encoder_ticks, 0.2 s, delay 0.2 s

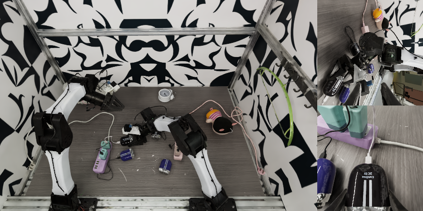R joints 37 133 86 -16 -51 -56, 324 92 17, -22 80 -56, 96 27 1, 57. L joints -4 122 113 -78 60 14, 402 118 208, -8 -87 -48, -30 -44 84, 28. Camera -132 -67 891, 63 0 -78, 0 -100 0
2464,3557,3030,1866,1469,1406,57,1998,3440,3338,1164,2734,2205,28

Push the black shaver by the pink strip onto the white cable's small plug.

2464,3553,3025,1862,1477,1409,80,1998,3440,3338,1164,2734,2205,29
